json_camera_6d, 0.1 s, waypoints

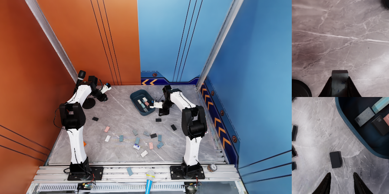R 110 119 931, -32 58 75, 14 -75 64, 38. L -335 14 1011, 26 36 90, 76 49 -42, 24. Camera 874, -1 -64 -76
{"right": {"position": [0.110, 0.119, 0.931], "rotation": [-0.937, -0.311, -0.159, 0.140, -0.753, 0.643], "gripper": 0.038}, "left": {"position": [-0.335, 0.014, 1.011], "rotation": [0.592, -0.792, 0.148, 0.764, 0.494, -0.416], "gripper": 0.024}}

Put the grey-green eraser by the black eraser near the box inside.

{"right": {"position": [0.110, 0.156, 0.944], "rotation": [-0.946, -0.175, -0.272, -0.052, -0.747, 0.663], "gripper": 0.039}, "left": {"position": [-0.254, -0.029, 0.975], "rotation": [0.562, -0.826, 0.049, 0.757, 0.490, -0.432], "gripper": 0.011}}
